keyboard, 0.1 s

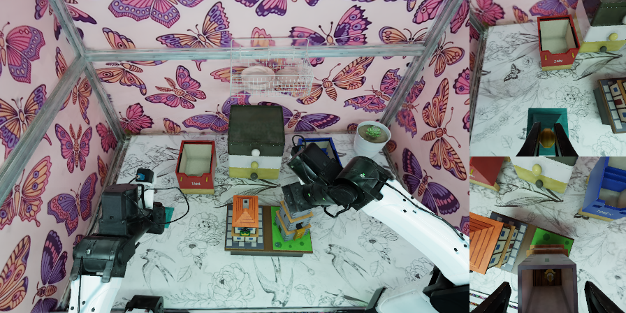R 164 618 378, -13 87 47, 95 -2 30, 75. L -214 632 354, 9 66 74, 99 1 -12, 13. Camera 906, -1 77 64, 100 1 0

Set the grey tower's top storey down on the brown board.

R> x1 L> x6
